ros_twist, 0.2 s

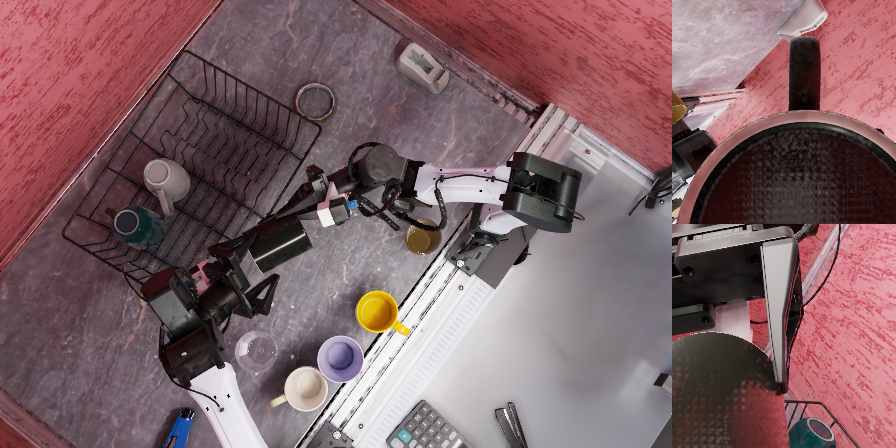R 313 -53 277, 43 90 11, 76 -42 49, 8. L 301 28 263, -5 -89 -45, 70 -35 62, 94. Camera 138 38 1352, 9 -12 -99, -80 -60 0

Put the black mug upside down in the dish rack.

right_twist: {linear: {x: 0.007, y: -0.006, z: -0.008}, angular: {x: -0.02, y: 0.05, z: -0.01}}
right_gripper: {position: 0.000}
left_twist: {linear: {x: 0.002, y: -0.028, z: -0.013}, angular: {x: -0.02, y: 0.00, z: -0.02}}
left_gripper: {position: 0.094}
